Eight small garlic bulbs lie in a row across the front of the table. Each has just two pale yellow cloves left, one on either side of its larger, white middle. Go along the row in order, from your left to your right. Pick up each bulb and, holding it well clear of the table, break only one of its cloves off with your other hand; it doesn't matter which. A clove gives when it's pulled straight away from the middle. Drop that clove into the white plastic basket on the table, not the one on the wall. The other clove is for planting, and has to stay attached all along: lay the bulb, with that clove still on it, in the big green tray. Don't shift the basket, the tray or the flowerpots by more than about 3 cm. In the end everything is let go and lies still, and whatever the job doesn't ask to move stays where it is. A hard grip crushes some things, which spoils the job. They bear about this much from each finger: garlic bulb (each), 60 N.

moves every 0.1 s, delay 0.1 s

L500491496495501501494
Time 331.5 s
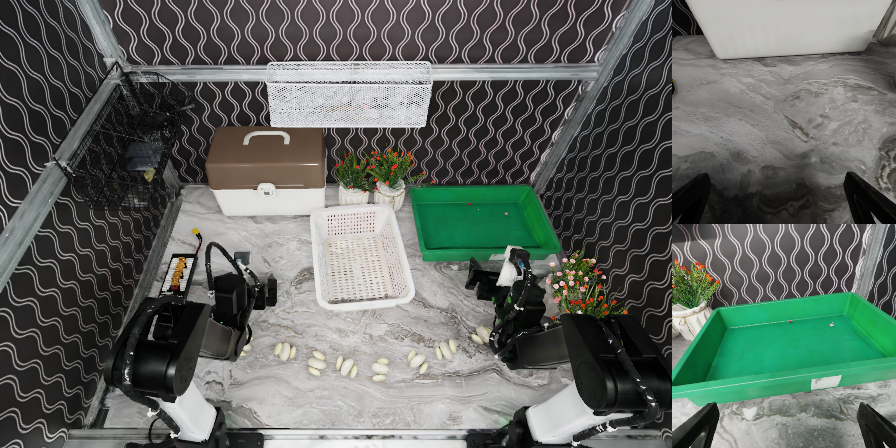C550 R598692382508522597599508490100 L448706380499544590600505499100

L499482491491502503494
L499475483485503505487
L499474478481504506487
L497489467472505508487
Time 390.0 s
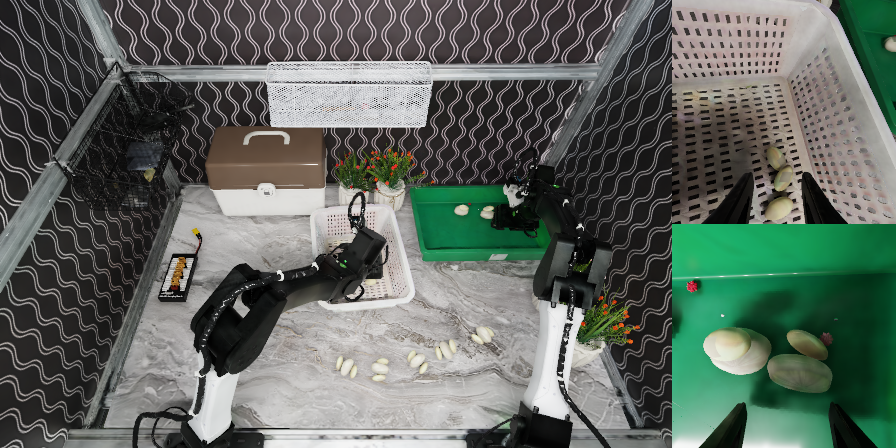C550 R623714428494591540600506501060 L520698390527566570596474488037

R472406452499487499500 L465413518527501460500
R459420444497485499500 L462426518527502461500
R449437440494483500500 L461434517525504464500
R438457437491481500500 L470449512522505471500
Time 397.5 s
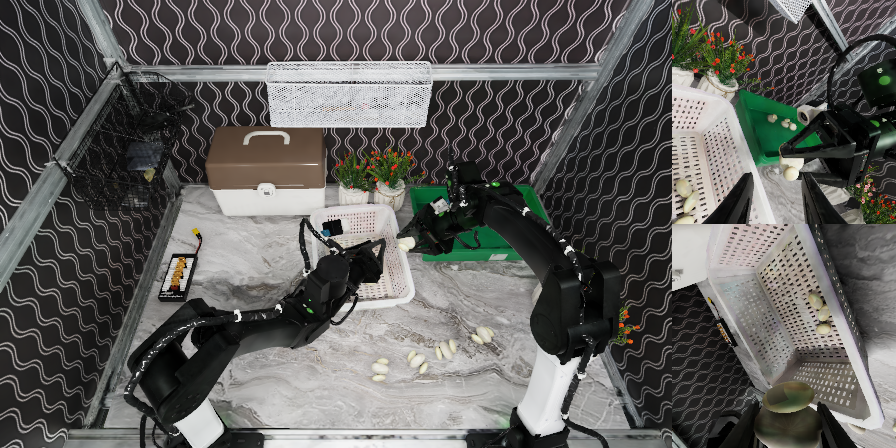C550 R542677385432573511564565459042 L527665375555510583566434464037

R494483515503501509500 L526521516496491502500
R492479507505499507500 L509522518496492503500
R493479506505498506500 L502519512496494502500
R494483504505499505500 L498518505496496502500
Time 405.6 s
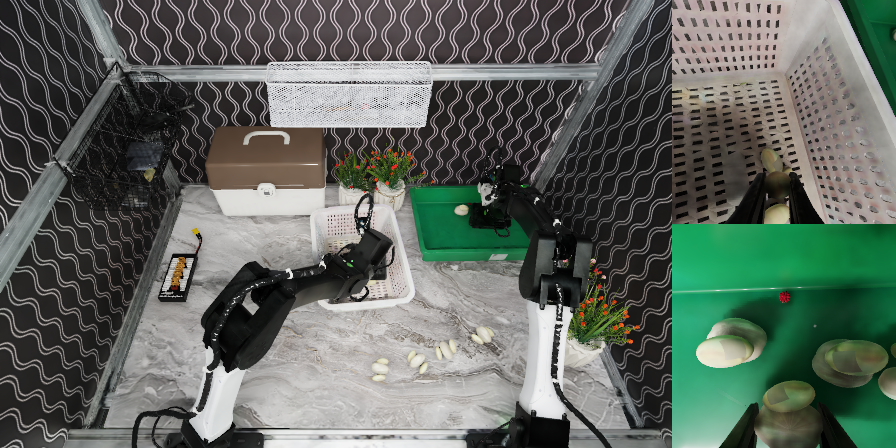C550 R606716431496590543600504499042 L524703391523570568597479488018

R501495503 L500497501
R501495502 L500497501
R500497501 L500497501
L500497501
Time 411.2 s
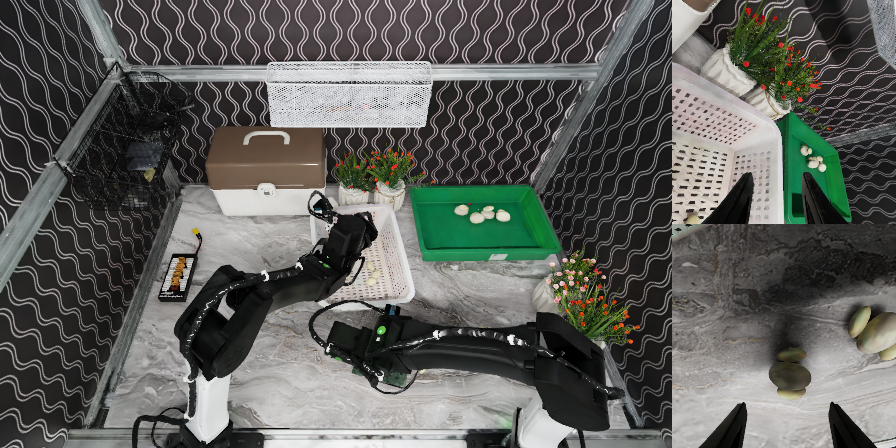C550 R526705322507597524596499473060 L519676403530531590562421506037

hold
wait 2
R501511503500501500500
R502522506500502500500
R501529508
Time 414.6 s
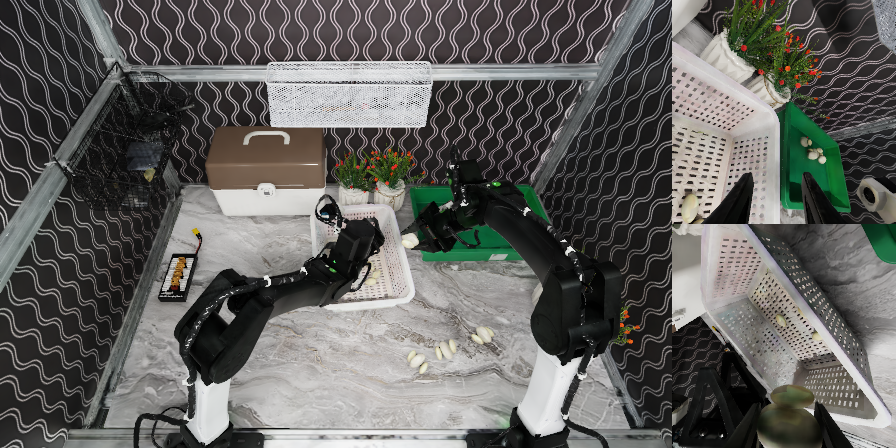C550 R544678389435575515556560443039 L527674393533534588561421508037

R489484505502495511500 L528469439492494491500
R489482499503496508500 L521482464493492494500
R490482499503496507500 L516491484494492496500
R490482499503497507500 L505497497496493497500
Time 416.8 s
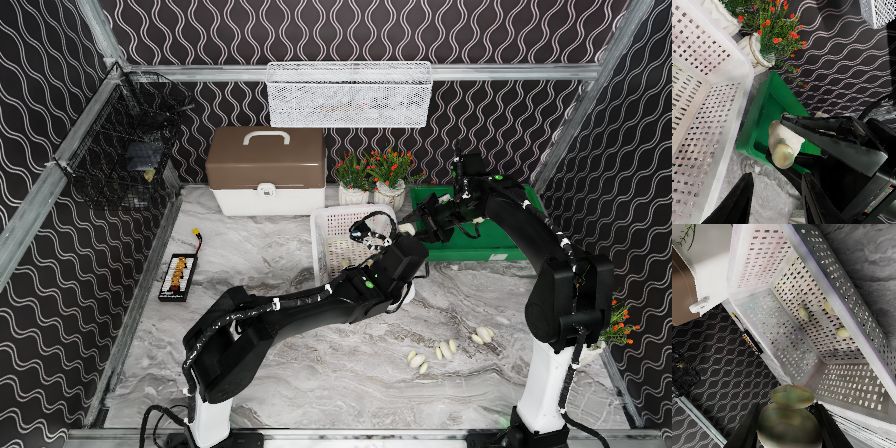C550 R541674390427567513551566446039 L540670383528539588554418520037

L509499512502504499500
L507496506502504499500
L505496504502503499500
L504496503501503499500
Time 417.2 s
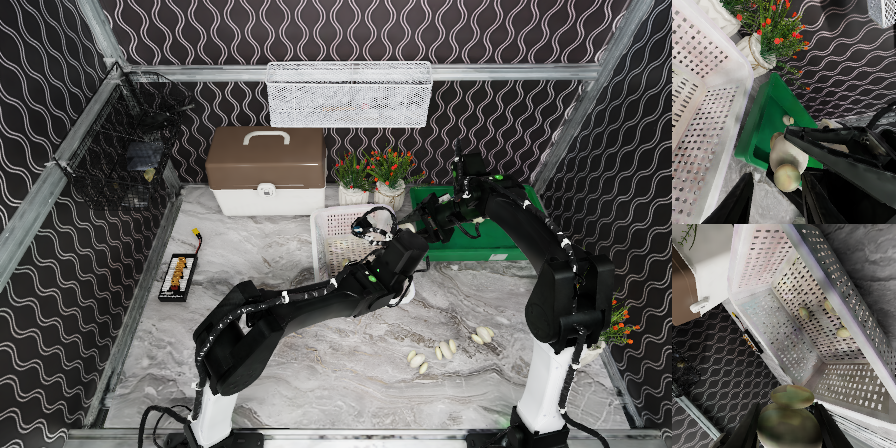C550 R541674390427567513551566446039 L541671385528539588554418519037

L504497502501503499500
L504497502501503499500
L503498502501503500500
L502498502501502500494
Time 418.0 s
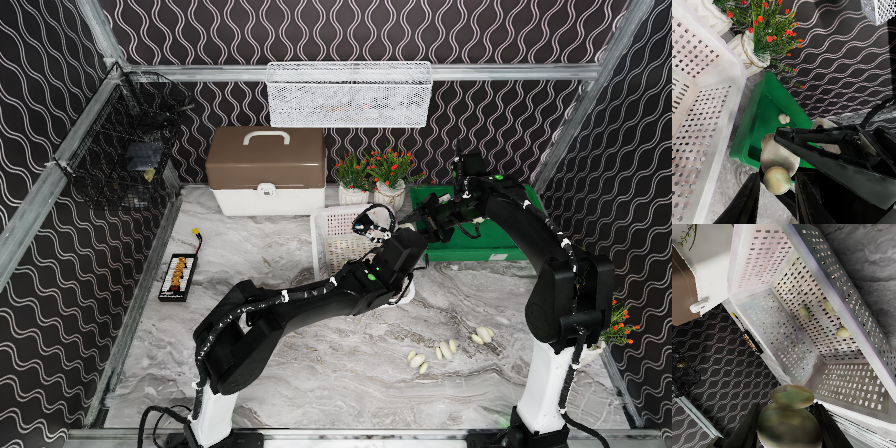C550 R541674390427567514551566446039 L542669386531538587554417516022

L499501499500500500489
R500501498 L500500499500500500492
L500501499500500500493
L500501499500500500494
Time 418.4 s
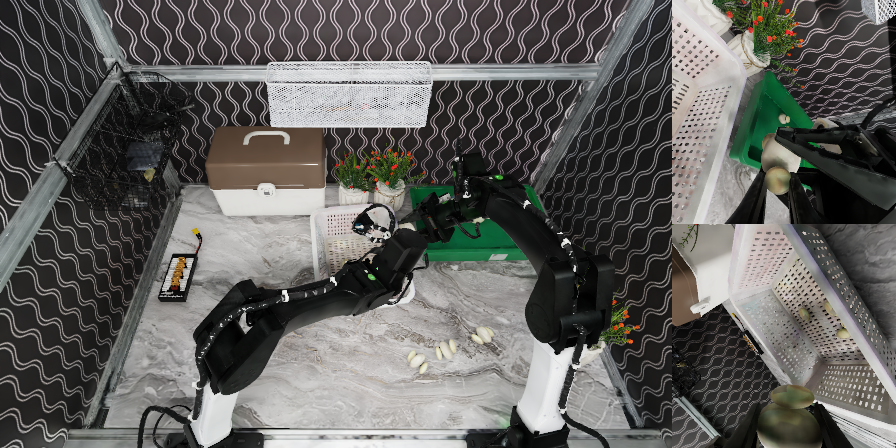C550 R541674391427567514551567446039 L542670386531538587554418516018

L500501499500500500494
L500501499500500500504
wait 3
L498499494
L495497489
L486497483499501504500
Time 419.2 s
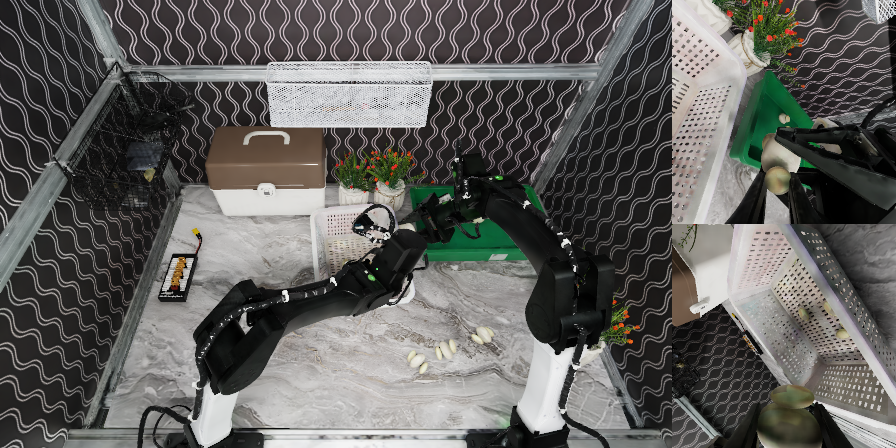C550 R541674390428568514552566446039 L542670386531537587554417516018

L476496478498503508500
R512498506505500496500 L467508488497508519500
R529499513510501492500 L463523501496513530500
R552504524520502482500 L464539511495517540500
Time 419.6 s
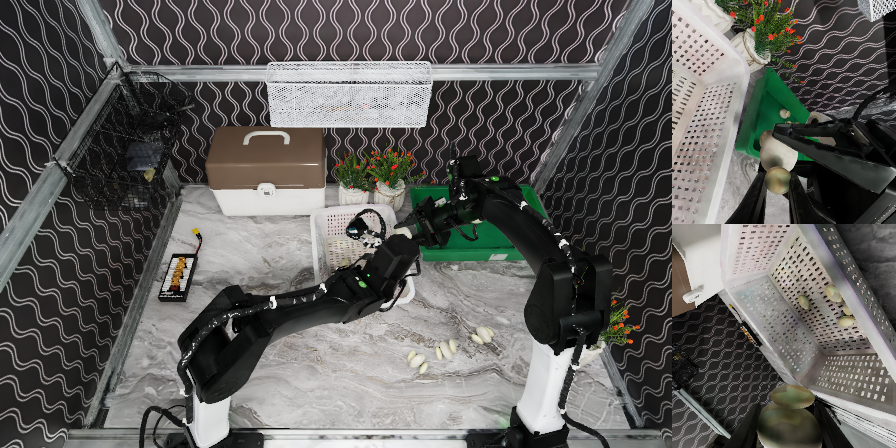C550 R540674388427567510553566446039 L538670382534539586558420513018

R561505527527500476500 L467545518494519542500
R557510530531497469500 L477549515493522542500
R551516535532496465500 L486554512492524542500
R546522543531496462500 L490555509493522538500
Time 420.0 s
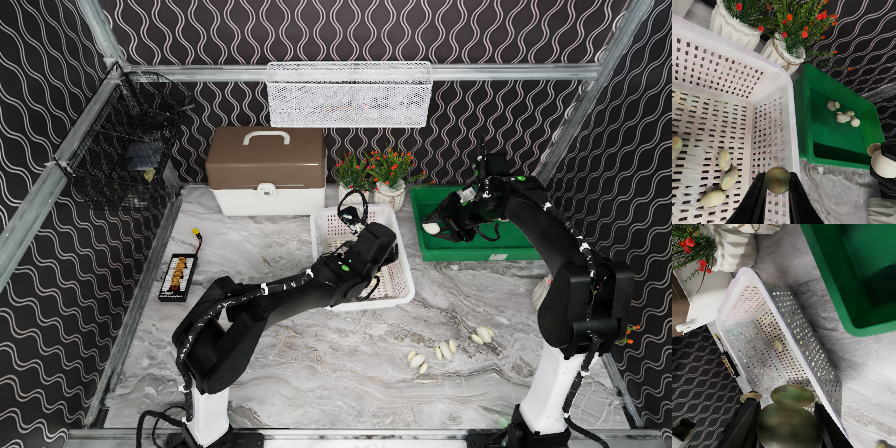C550 R560677396447579531569562462039 L527685389528557577588453503018

R544526547530497460500 L490553507494520533500
R543527551528498458500 L493543503496514522500
R542527555527499457500 L496534502497509513500
R540532559524500458500 L498517501499505506500
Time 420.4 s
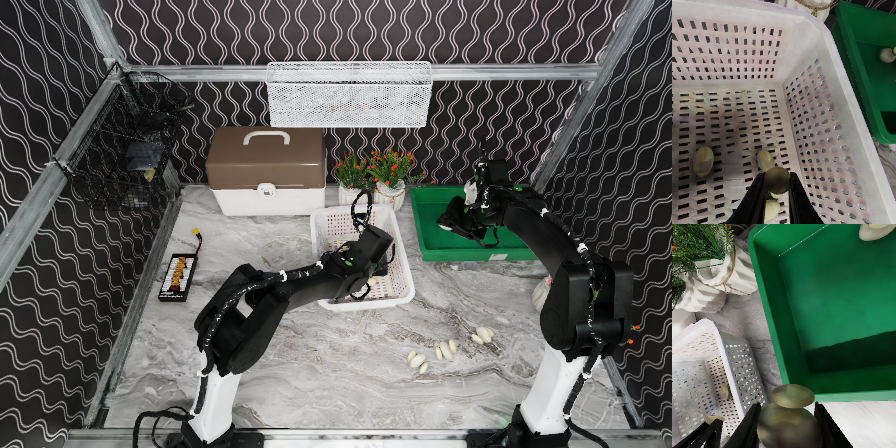C550 R571685405472584547588542477039 L524699391523568570597475492018

R539542561520501459500 L499508501500502503500
R536550556513502469500 L498504501
R532549550509502478500 L497504501
R526541543507502488500 L496505501
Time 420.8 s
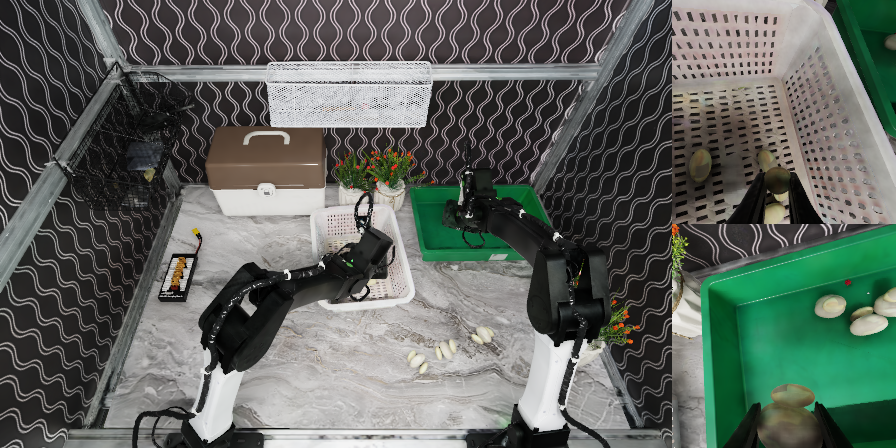C550 R581698419500580560598513484039 L525701391524568569597478488018

R522532540507502493500 L496505500
R517523535508502496500 L496505500
R511522530508501498500 L497504500
R505520522506501499500 L497504500
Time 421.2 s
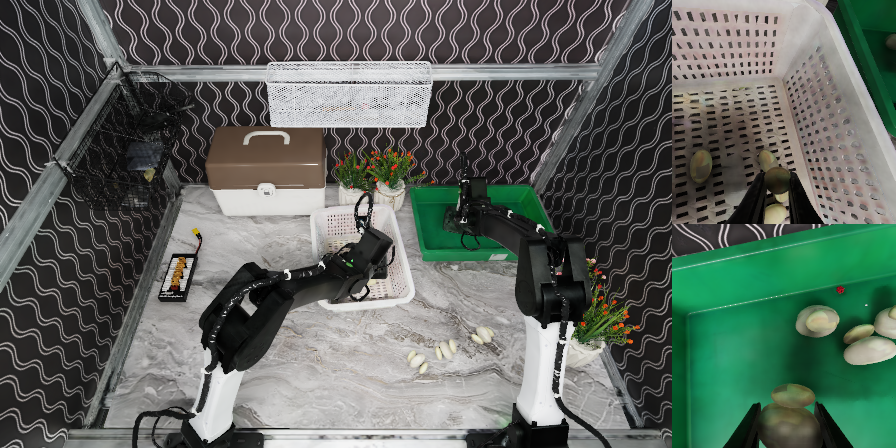C550 R587710427506579561598506483039 L524702391523568569597478488018

R502519518505501499500 L498503499
R501513515504501499500 L498502499
R501509513504501500500
R502507511503501500500
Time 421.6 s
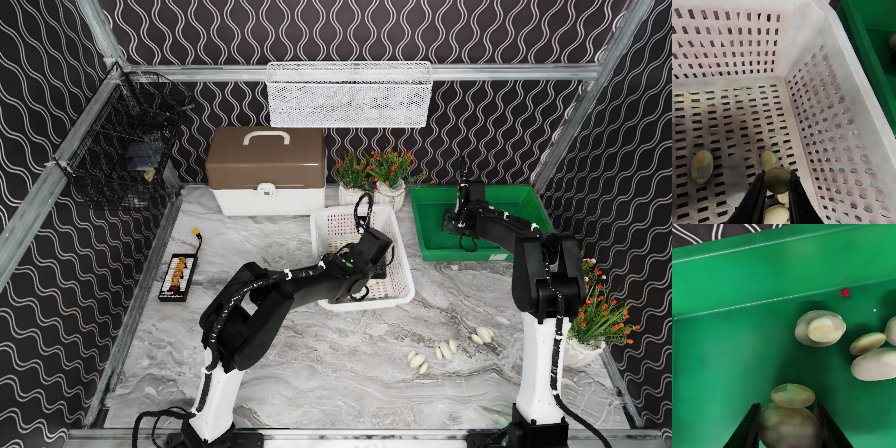C550 R588713429506578562599505484039 L524702391523568569597479489018

R502507511503501500500
R501508510
R501508510503501500500
R502507508
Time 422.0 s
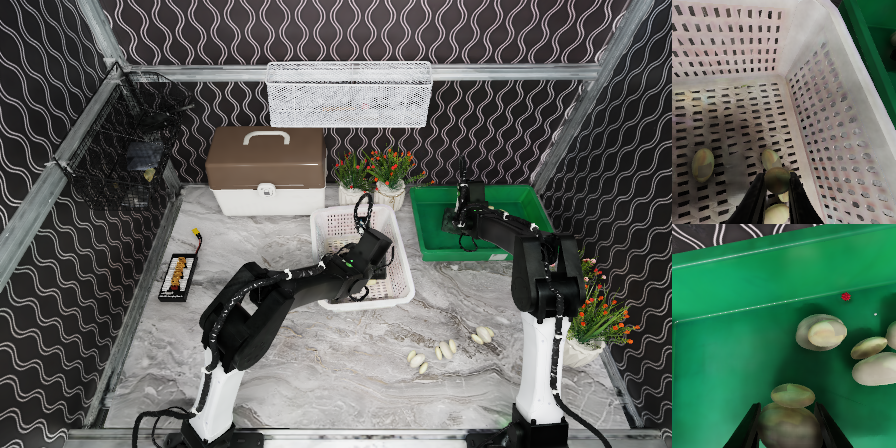C550 R588713430506577563599506484039 L524703391523569569597479489018

R502503506
R501499504
R501496503
R500498501
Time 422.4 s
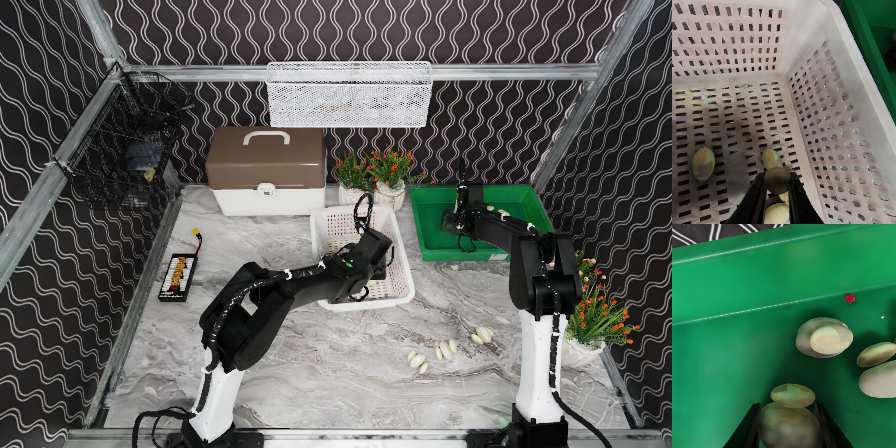C550 R588715431506576565599506484039 L524703391523569569597479489018

hold
hold
hold
R500500499499500500518 L500499501500500500521
R500500499499500500518 L500499501500500500521
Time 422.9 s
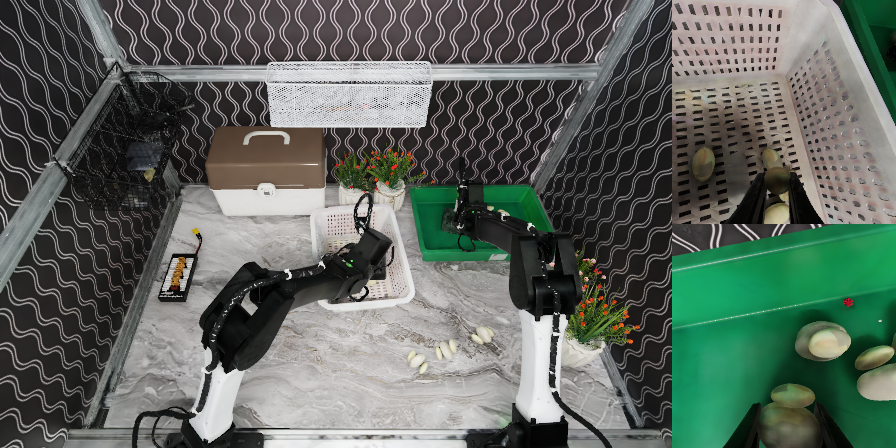C550 R588715432506576565598506484041 L524703391523569569597479489021

R499490493499499500515 L500487499502499496513
R499481486498498499500 L501476498504497492500
R497464470496494499500 L501457493509494482500
R495446457495491498500 L503433491515491472500
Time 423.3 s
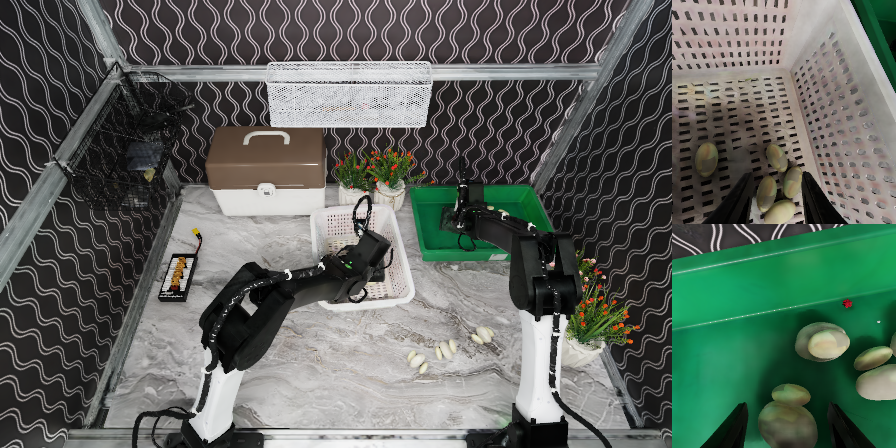C550 R588713430506577564599505484058 L522704389522570568597478491037

R489438442494486498500 L507415489521488463500
R483442434494483498500 L510407489524486458500
R477465422490480497500 L512413485523487458500
R472484415487478497500 L509420483521488461500
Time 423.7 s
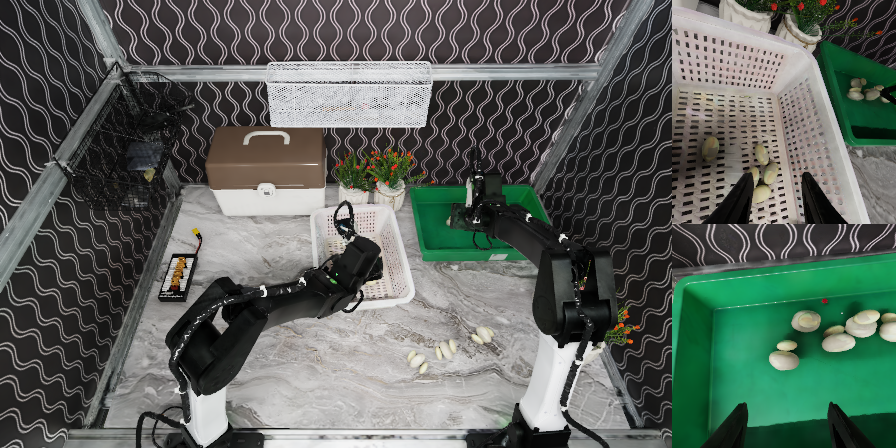C550 R588694417503576564600502492058 L521688385530552580589455496037

R466498412485476497500 L505431485517490468500
R465502411485476497500 L502439487514492474500
R465504412486476497500 L501452492510494481500
R466505413486476497500 L501465496507496486500
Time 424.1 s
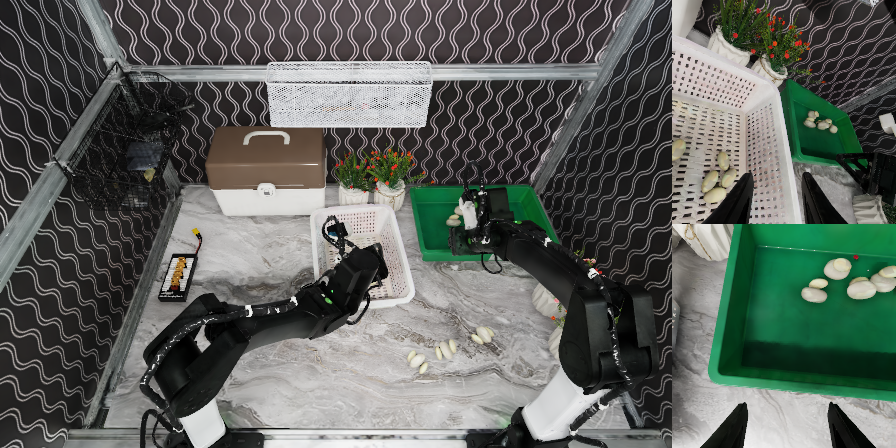C550 R579690392494583556599498513058 L523674380533533589576436496037

R467510413486476497500 L501475498505498491500
R468513412486476496500 L502479497504499493500
R469517411486478496500 L502480497504500494500
R470519412487479497500 L503480497504500494500
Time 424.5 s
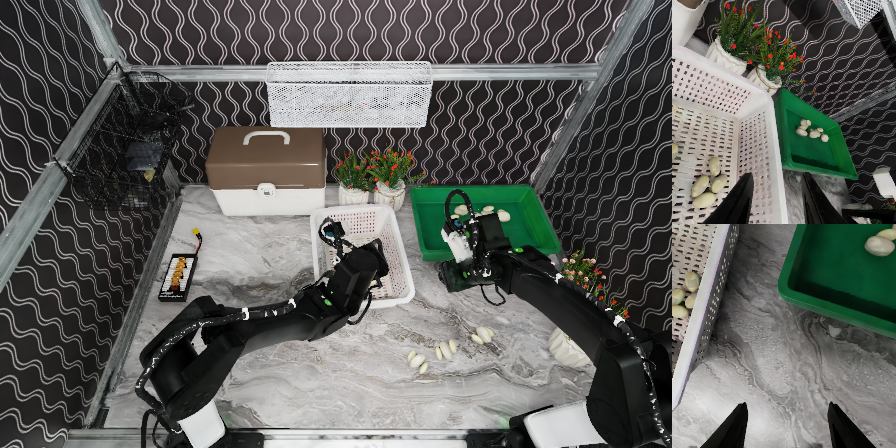C550 R569690369486588545594496535058 L523671380532529590573432496037

R471522414487481497500 L503482497504501494500
R474525415488484497500 L502487498503500496500
R477528422489488497500 L501494499
R480530428490492497500
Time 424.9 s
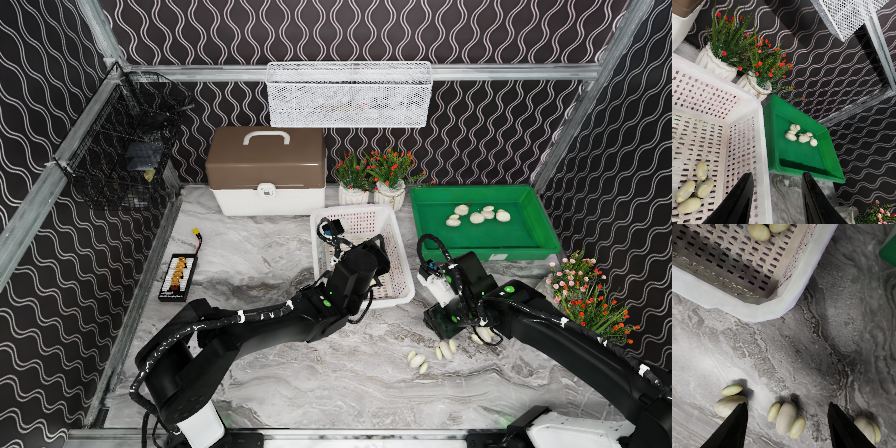C550 R555696341478592532581499559058 L523666379533524591570428493037

R487531447493498497500
R492532463495502497500
R500522481497505498500
R502512492499505500500
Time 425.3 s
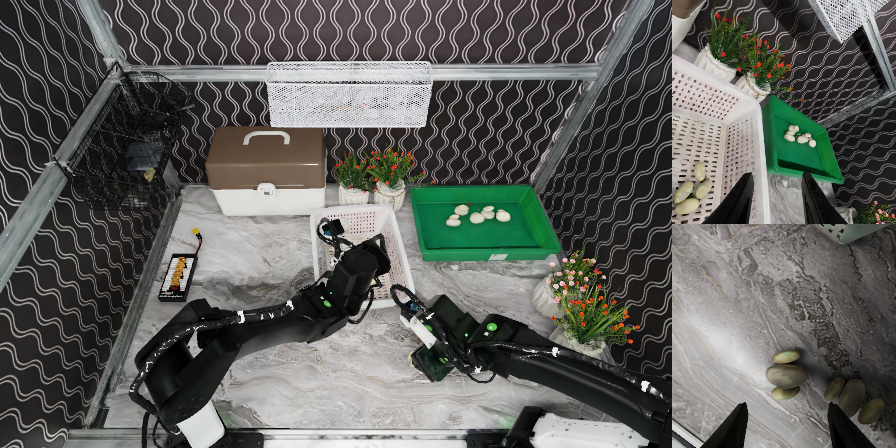C550 R550704327480594526578500563058 L523666379533524591569428493037

R504506496499504500500
R505506495
R506507493
R506507493
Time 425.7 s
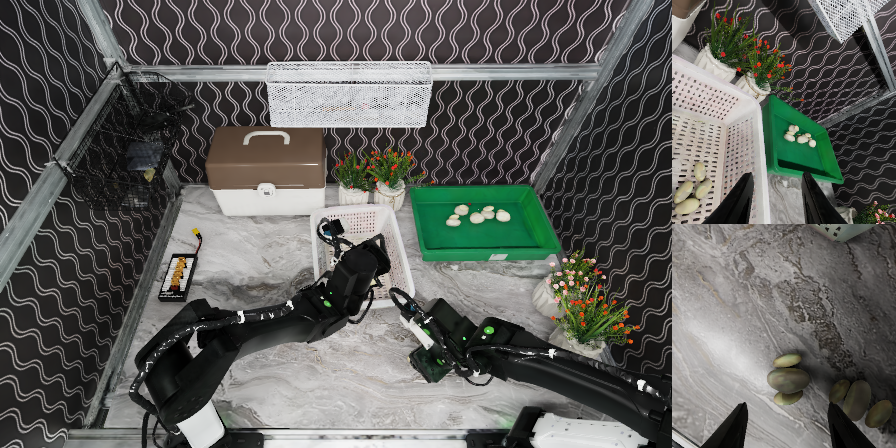C550 R550704328479594528580500560058 L523666379533524591569428493037

R505506493
R503503495
R502501497
R502500498
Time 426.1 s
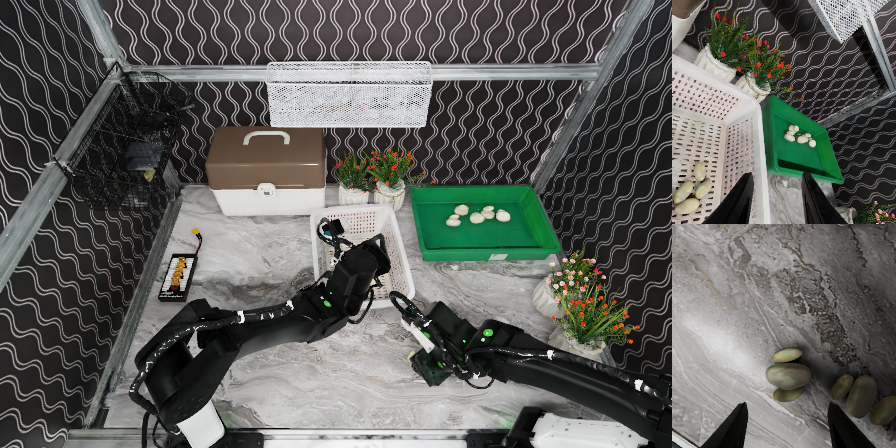C550 R551706327480594526580500560058 L523666379533524591569428493037

R502500498
R502500498
R501501499
hold
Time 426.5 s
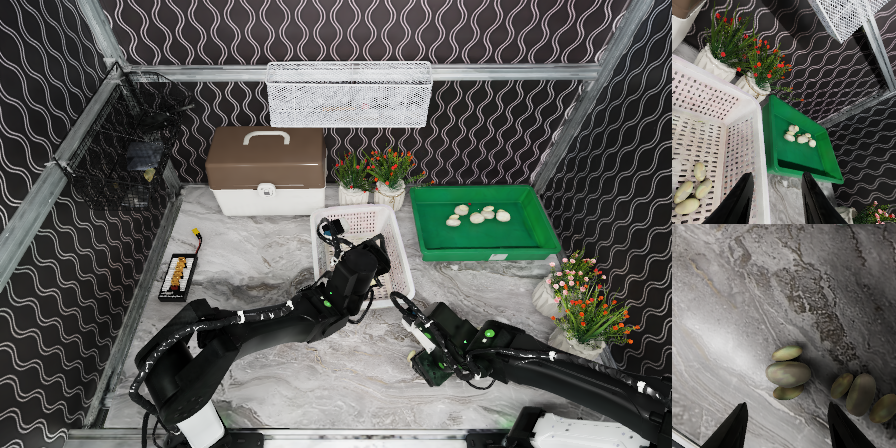C550 R551706326480594526580500560058 L523666379533524591569428493037

hold
hold
R497510504
R494520509
R493527511
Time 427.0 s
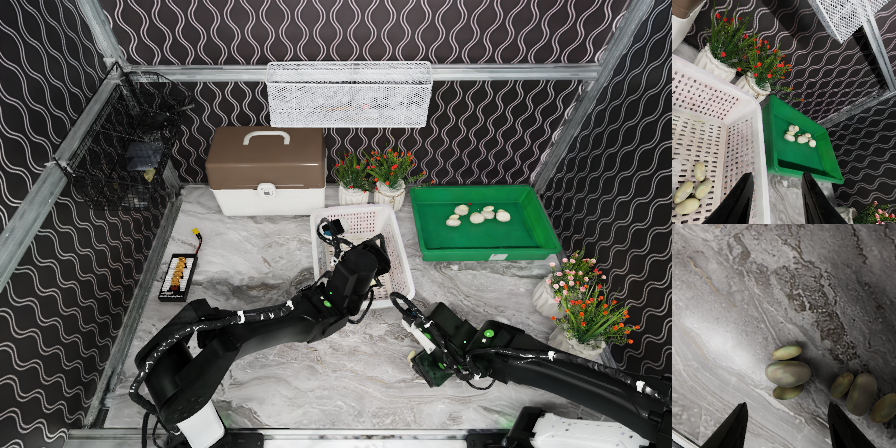C550 R551708326482595525580500560058 L523666379533524591569428493037

R490527513
R489518514503500503500
R488511514504499504500
R489504512504499504500
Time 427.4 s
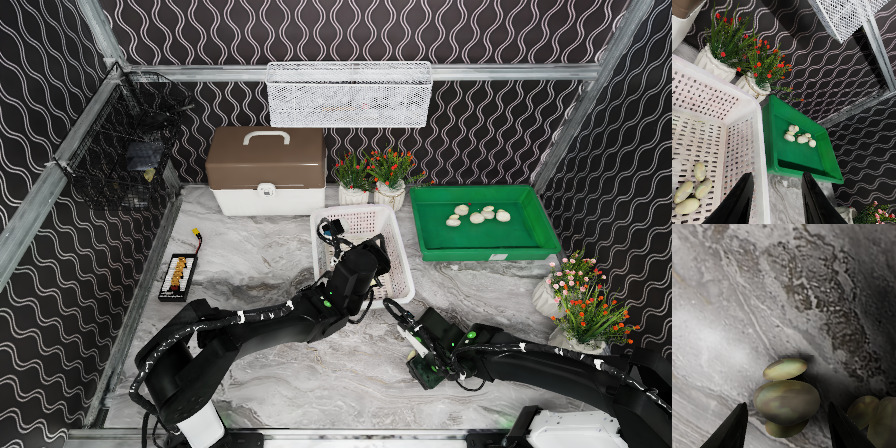C550 R550716328484596524580499560058 L523666379533524591569428493037

R492501509503499504500
R495500507502499503500
R497500505
R497500504501499501494
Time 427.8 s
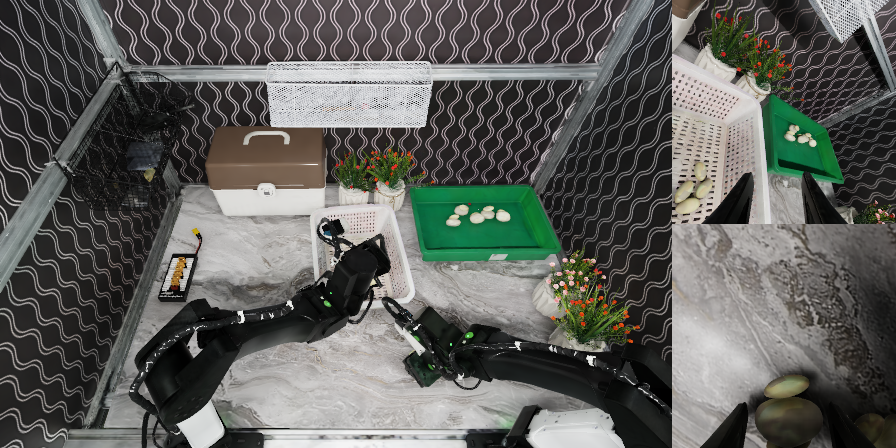C550 R549717329482595526581499559058 L523666379533524591570429494037

R497500503501499501494
R497500502500499501487
R498500502500499501487
R498488502500500501487
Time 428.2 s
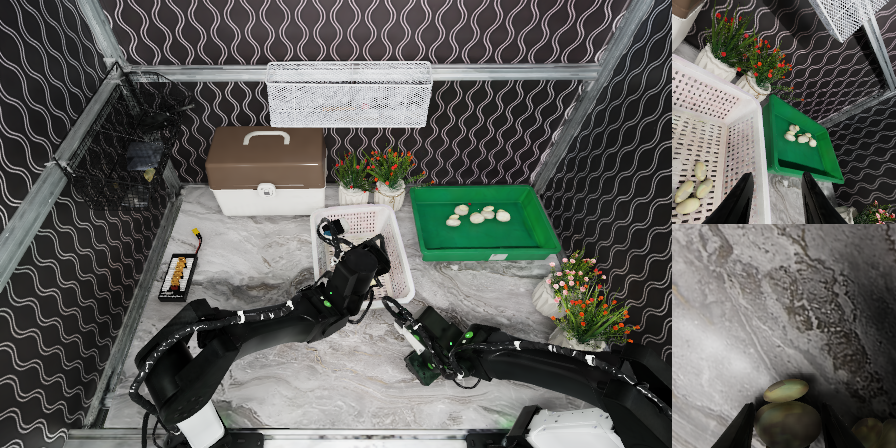C550 R549717330481595526580500560043 L523666379533524591570429494037

R498475503500501501491
R497454512497508505492
R496435521495514510494
R496429532492523516504
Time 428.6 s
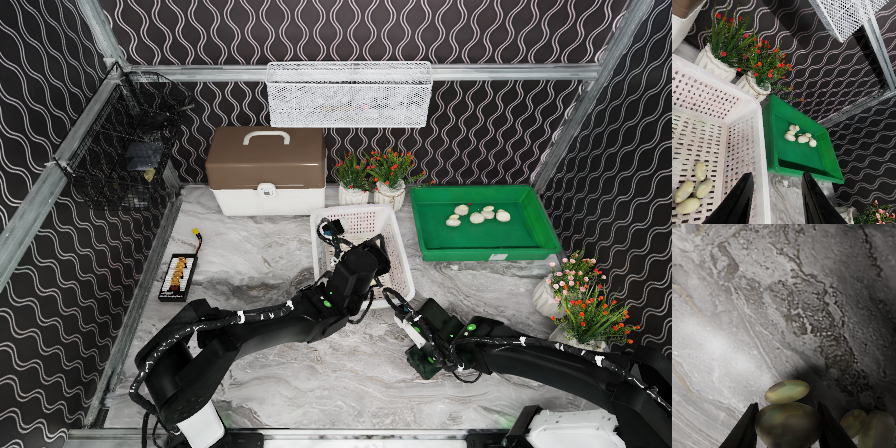C550 R548709333479594526582502557042 L523666379533524591570429494037

R498433534487528519500
R499445535482532521500
R496454537480533522500
R493463540479533524500
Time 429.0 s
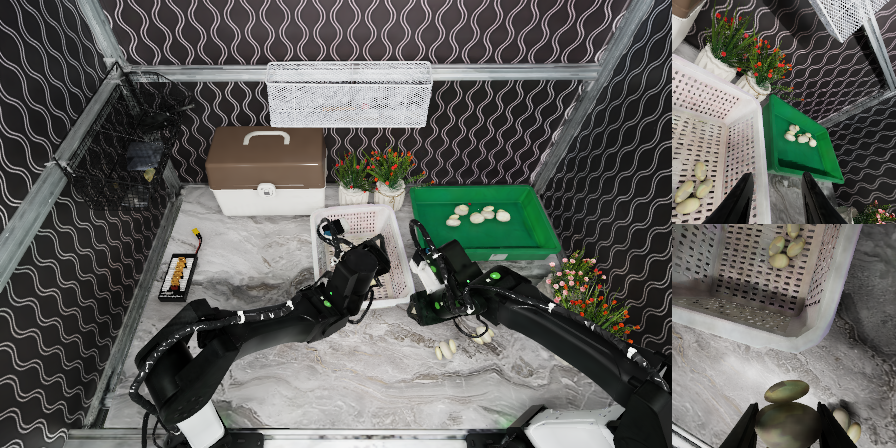C550 R547686352468590528593526525042 L523666379533524591570429494037

R491464543479533525500
R489466551481532527500
R487468557482532528500
R487476557484528526500 L514500495
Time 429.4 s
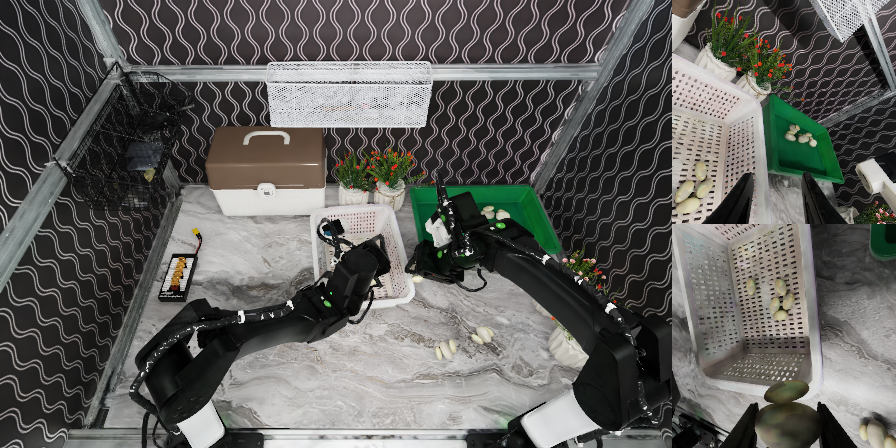C550 R545678368457586527588546493042 L523666379533524591570429494037

R487482557485524523500 L528501491500501500500
R488491547488518518500 L539501494
R488496540491514515500 L541495502502500497500
R491496521494508510500 L524490507502498495500
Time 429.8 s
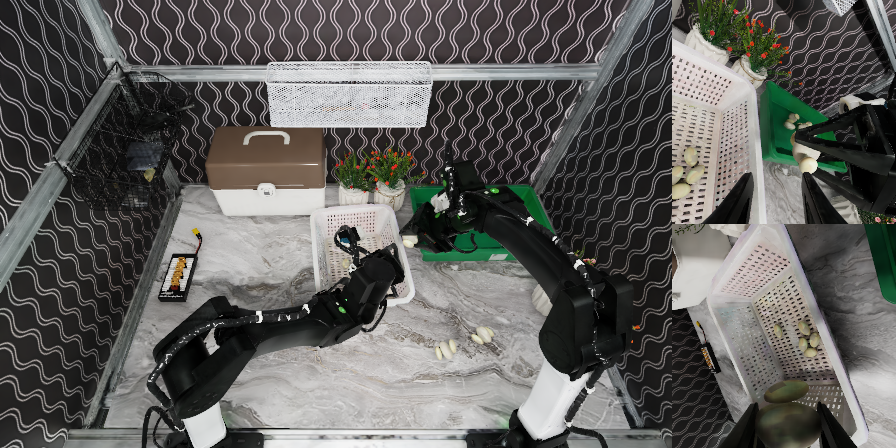C550 R543675387448581527573559466042 L533671376535526590572431492037

R492492511497505507500 L510488507502498495500
R494489505500503505500 L501486505502497495500
R495488503501502504500 L501485504502498495500
R496489503501501503500 L501485504502498495500
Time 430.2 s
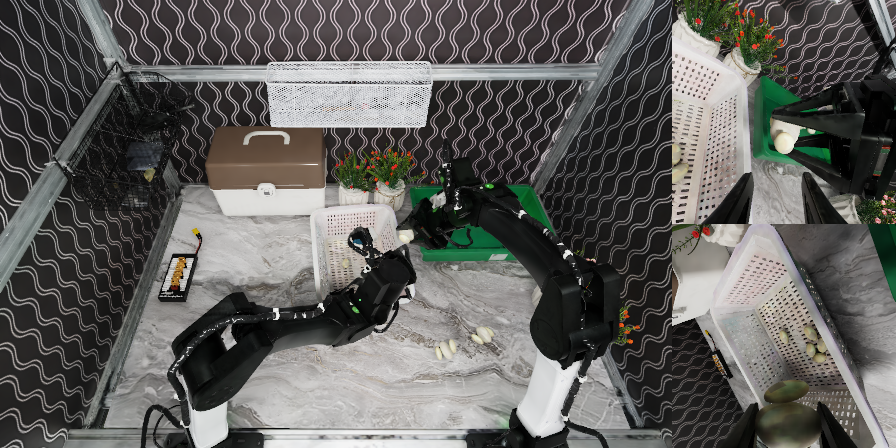C550 R542677390445580526568560459042 L537672376534526590572431492037

R496489503501501503500 L501485505502499495500
R496490503 L501487504501499496500
R497494501 L501490502501499497500
R498498500 L500494501
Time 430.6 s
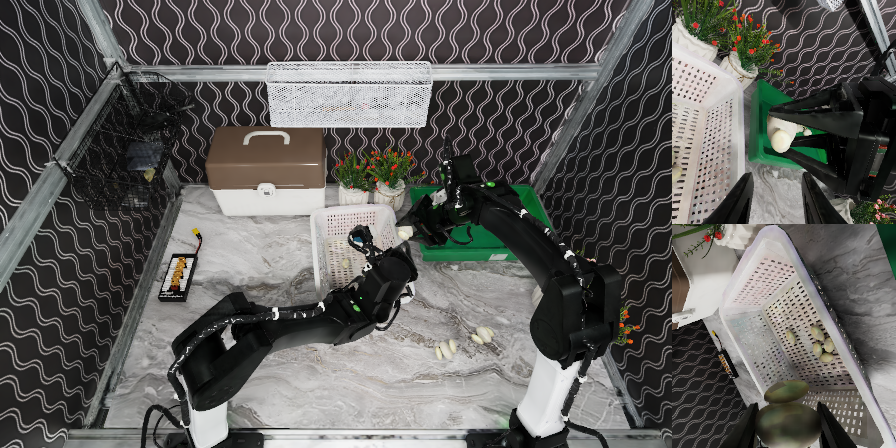C550 R541674391444578527566562459042 L538669377534524591570429492037

L499497501
hold
hold
L502501510
L505504519
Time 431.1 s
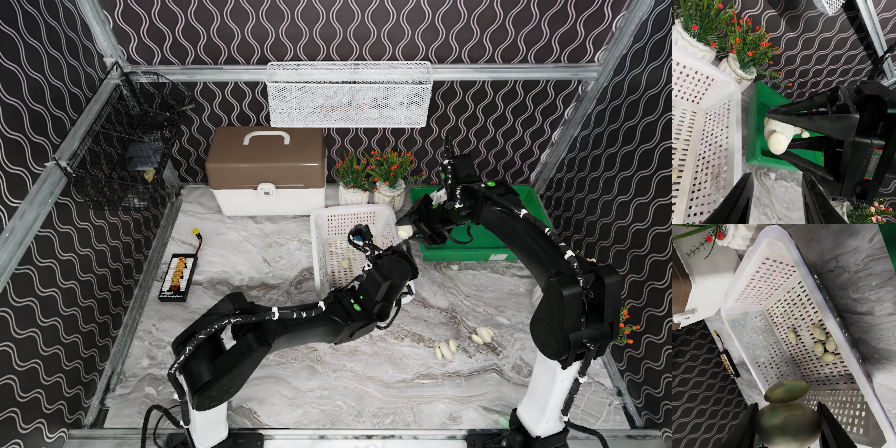C550 R541674391444578528566563458042 L538668377534524591570429492037

L508507524
L510513523
L511514516499503502500
L510510511499504501500
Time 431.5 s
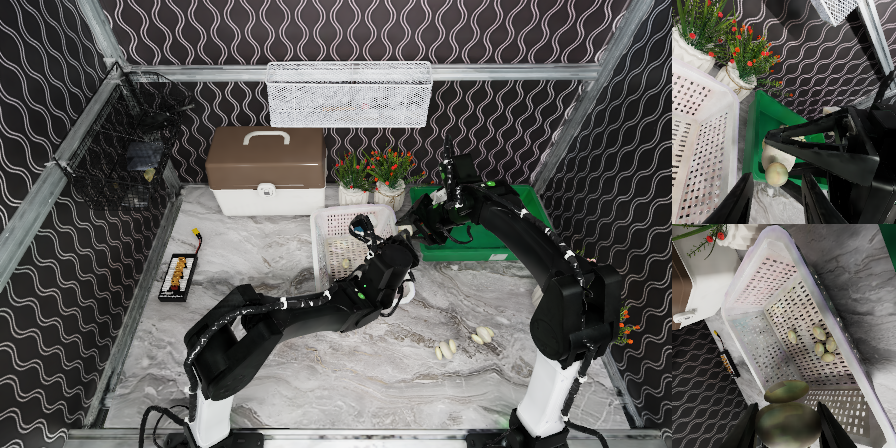C550 R541674391444578528566563458042 L538668385531523592569428494037

L508507505500504501500
L506505502500504501500
L506506501500503502500
L505506500500503502500
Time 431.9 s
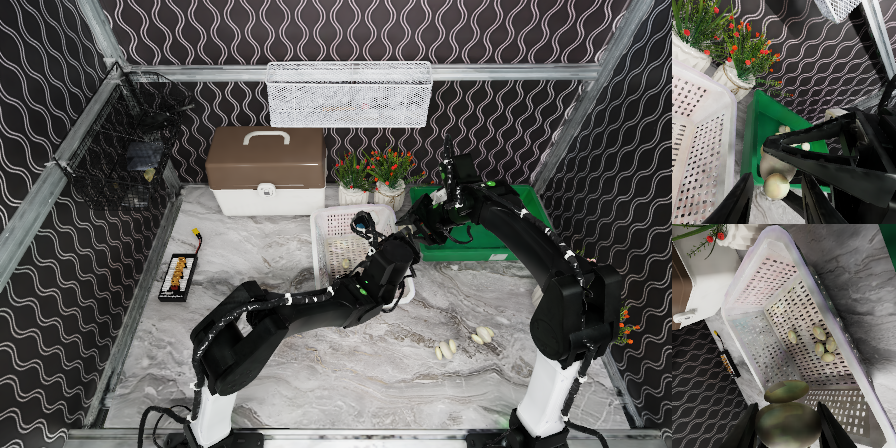C550 R541674391444578528566563458042 L539669387532523592568427494037

L505506500500503502500
L505507500500503502500
L504506500500503502494
L502505500500502502494
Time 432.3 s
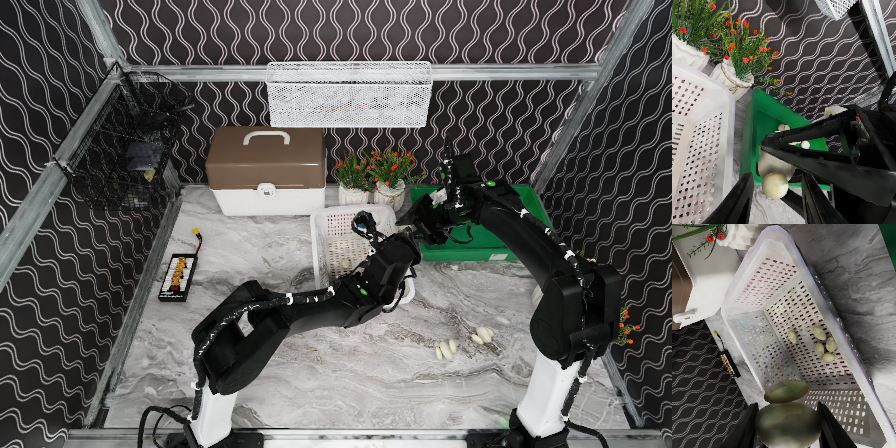C550 R541674391444578528566563458042 L540670387534523591569428493035

L501502500500501501487
L500500500500500500487
L500501500500500500487
L500500500500500500489
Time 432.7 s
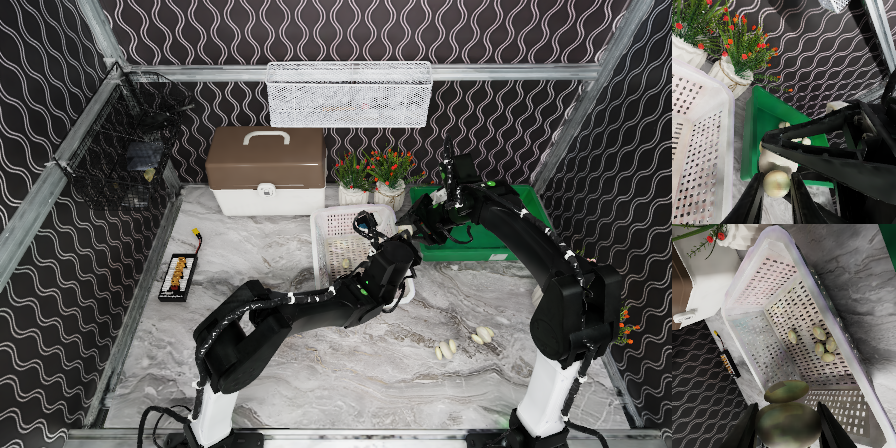C550 R541674391444578528566563458042 L541671387535523591570429492019

L500500500500500500492
L500500500500500500493
L500500500500500500494
L498499494500500500504
L495498488
L484502481497501504500
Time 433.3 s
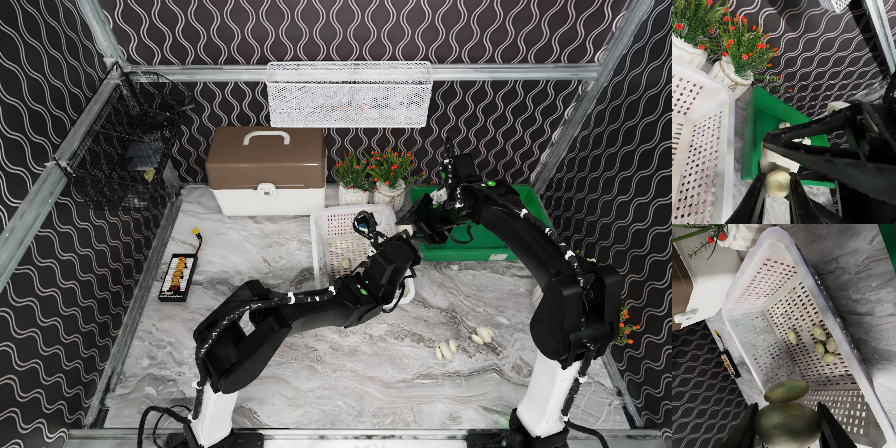C550 R541674391444578528566563458042 L541671387535523591569429492018

L472505476495502509500
R515500503502499497500 L464520489489505521500
R534501509504500494500 L461537505484508532500
R558503512507497487500 L464555517480511540500
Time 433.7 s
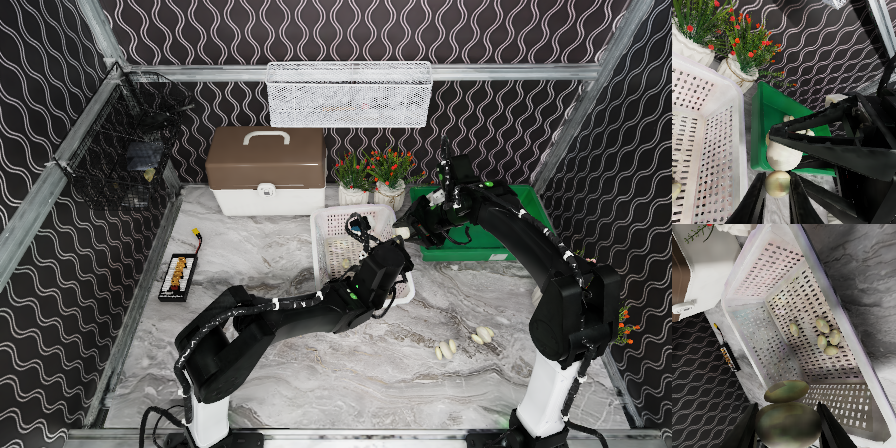C550 R541674390442578526566563459042 L535672383536529589574434491018

R569504509508493481500 L468561520478513542500
R574509510509488474500 L481565513479515539500
R577516511509485470500 L487574504479515537500
R576527515508483466500 L489568495484512527500
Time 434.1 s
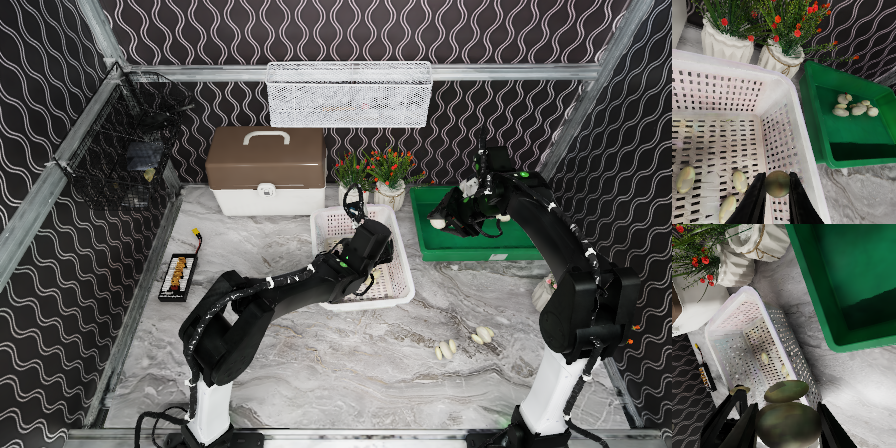C550 R564673397456583535577555468042 L526686393528555579592462493018

R575534518508482464500 L491555492489507517500
R571539524508482464500 L493530492494504509500
R569539530510483466500 L494515494497502504500
R564541535510485470500 L494509495498501503500
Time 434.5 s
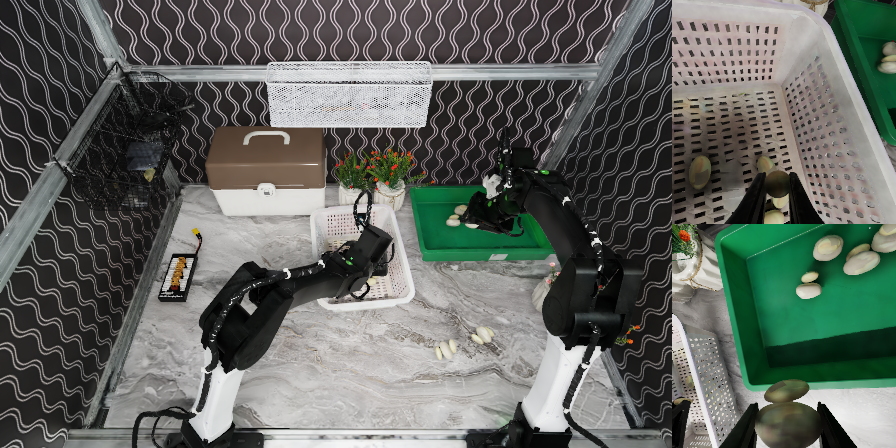C550 R587683404479590538594529484042 L525700392524567570597477489018

R561543537509487474500 L494508495498500503500
R552546533506490482500 L494507496
R544548530503493489500 L494506497
R533543525502495494500 L494506497
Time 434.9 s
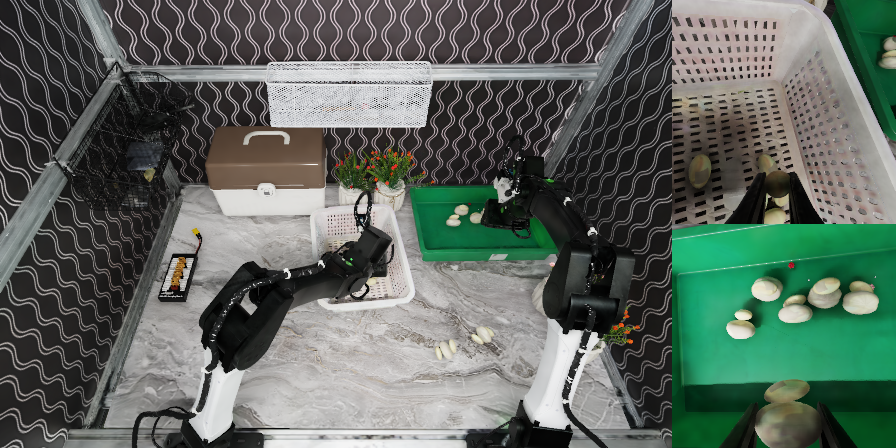C550 R608699415495590543600507496042 L524702392524568569597478488018

R525536524503497497500 L495504498
R516527520503497498500 L496503498
R510523517503498499500 L497501499
R504518512503498500500 L498500499
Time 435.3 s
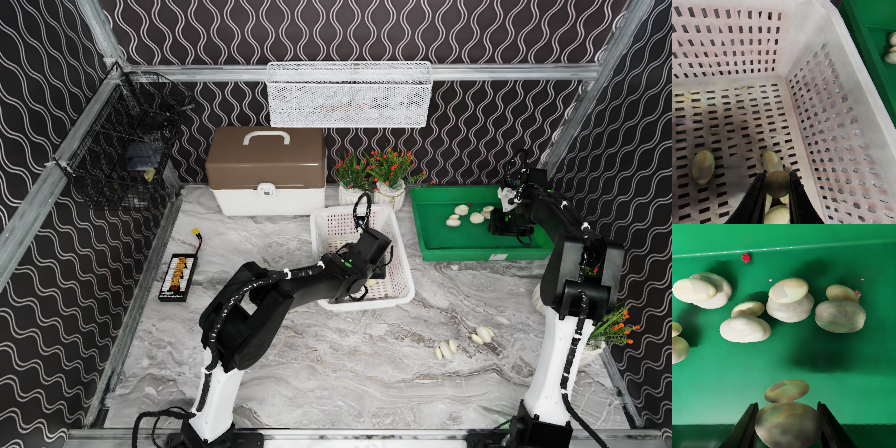C550 R616710421498590543600504497042 L524703391523569569597479488018

R501516508
R499511504
R497509501 L499498501
R496510499 L500498501
